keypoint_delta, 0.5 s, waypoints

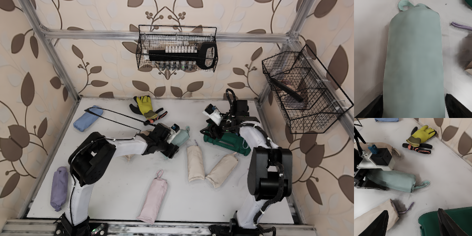R 138 730 557, -70 58 41, 52 2 86, 65. L -26 867 536, 41 80 44, 74 0 -67, 78. Camera 885, 0 77 64, 100 0 0

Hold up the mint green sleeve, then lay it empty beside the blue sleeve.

R497500500485500469511500523 L500500500495500505505500495
